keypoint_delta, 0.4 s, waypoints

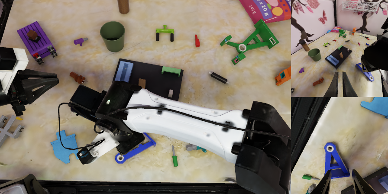R -65 634 159, -7 100 -1, -60 -3 80, 45. L -217 476 255, 85 30 44, 45 0 -89, 9. Camera 712, -1 91 41, 100 1 0

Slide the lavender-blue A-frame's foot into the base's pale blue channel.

R484516470521500504506502503 L500500500498500504502500496
